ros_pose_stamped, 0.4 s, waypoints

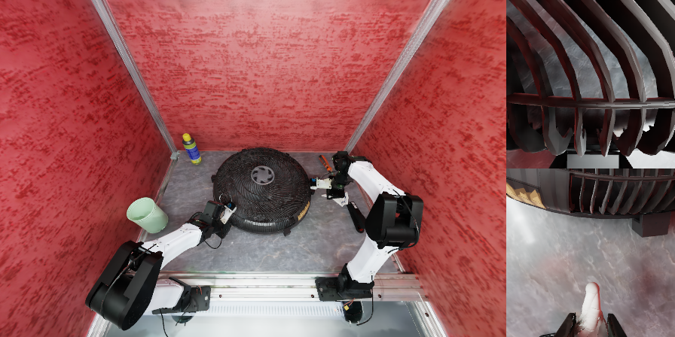R 357 -345 104, 2 0 -100, 95 -32 2, 21. L 273 153 19, 37 -32 -87, -64 -76 1, 27. Camera -25 52 797, 63 -4 -77, -6 -100 1
right_pose: {position: {x: 0.3566, y: -0.3454, z: 0.1043}, orientation: {x: 0.813, y: 0.582, z: 0.008, w: 0.008}}
right_gripper: {position: 0.0206}
left_pose: {position: {x: 0.2730, y: 0.1528, z: 0.0194}, orientation: {x: 0.909, y: -0.331, z: 0.236, w: 0.091}}
left_gripper: {position: 0.0269}

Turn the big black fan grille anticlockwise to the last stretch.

right_pose: {position: {x: 0.3565, y: -0.3456, z: 0.1043}, orientation: {x: 0.813, y: 0.582, z: 0.008, w: 0.008}}
right_gripper: {position: 0.0000}
left_pose: {position: {x: 0.2487, y: 0.1248, z: 0.0230}, orientation: {x: 0.953, y: -0.161, z: 0.250, w: 0.049}}
left_gripper: {position: 0.0101}
